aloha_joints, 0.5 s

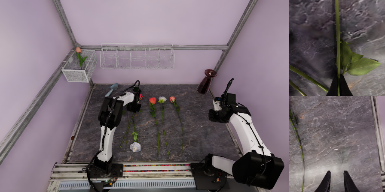R joints -13 66 58 -58 0 -3, 260 -362 173, 40 -8 -91, -18 -98 1, 24. L joints -21 125 92 -48 -1 -4, 420 149 15, 14 -3 -99, -28 -96 -1, 3. Camera -154 86 866, 66 -2 -75, -1 -100 1
[-0.367, 2.187, 1.599, -0.832, -0.022, -0.077, 0.03, -0.219, 1.150, 1.019, -1.009, 0.001, -0.052, 0.26]

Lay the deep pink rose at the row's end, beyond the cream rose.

[-0.370, 2.114, 1.884, -1.183, -0.020, -0.080, 0.00, -0.219, 1.150, 1.019, -1.009, 0.001, -0.052, 0.26]
